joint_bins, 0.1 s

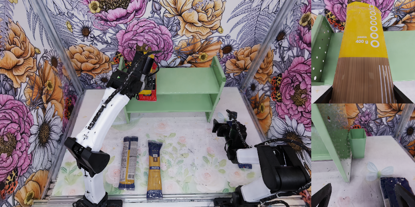R joints 0 88 20 50 5 3, 387 -320 110, 95 -8 -31, -9 -100 -1, 94. L joints -32 107 131 -65 -22 -19, 434 109 378, 79 -4 -61, -5 -100 1, 76. Camera -138 57 894, 64 -1 -77, -2 -100 0

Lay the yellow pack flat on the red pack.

128 128 128 128 128 128 255 128 132 129 130 128 127 96
